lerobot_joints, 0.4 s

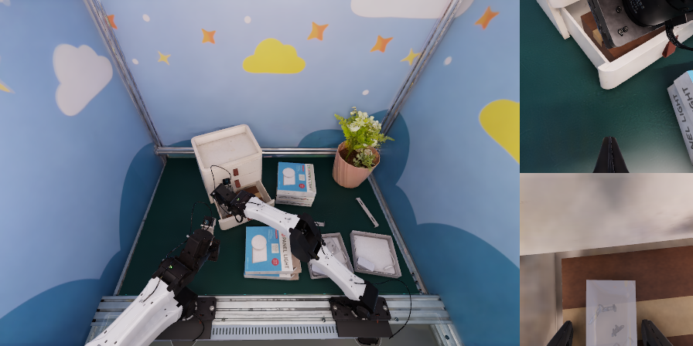R joints 56 152 142 -50 22 32, 399 177 68, 58 19 -79, 31 -95 0, 56. L joints -31 33 23 -33 -15 -13, 210 228 120, 73 -14 -67, -20 -98 -2, 0. Camera -127 59 897, 65 -1 -76, 0 -100 1
{"right_j1.pos": 56.5, "right_j2.pos": 151.5, "right_j3.pos": 142.5, "right_j4.pos": -49.6, "right_j5.pos": 21.8, "right_j6.pos": 32.4, "right_grip.pos": 60, "left_j1.pos": -31.3, "left_j2.pos": 32.8, "left_j3.pos": 22.9, "left_j4.pos": -33.4, "left_j5.pos": -14.7, "left_j6.pos": -13.4, "left_grip.pos": 0}

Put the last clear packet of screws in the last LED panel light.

{"right_j1.pos": 56.5, "right_j2.pos": 152.1, "right_j3.pos": 142.8, "right_j4.pos": -49.8, "right_j5.pos": 21.7, "right_j6.pos": 32.1, "right_grip.pos": 61, "left_j1.pos": -31.3, "left_j2.pos": 32.8, "left_j3.pos": 22.9, "left_j4.pos": -33.4, "left_j5.pos": -14.7, "left_j6.pos": -13.4, "left_grip.pos": 0}
